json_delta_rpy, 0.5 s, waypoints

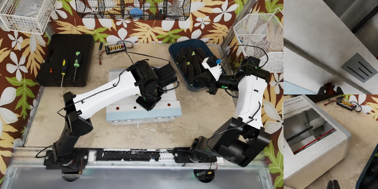R 279 -295 248, 49 71 -50, 82 -57 -1, 0. L 186 -95 194, 6 -15 -99, 74 -66 15, 14. Camera -113 -36 834, 48 -2 -88, -2 -100 1

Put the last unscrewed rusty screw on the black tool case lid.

{"right": {"position": {"x": 0.0, "y": 0.2, "z": 0.1}, "rotation": {"roll": 0.1, "pitch": 0.0, "yaw": 0.0}}, "left": {"position": {"x": 7.0, "y": 9.1, "z": 46.7}, "rotation": {"roll": -7.0, "pitch": -6.4, "yaw": -5.4}, "grip": 0.00}}
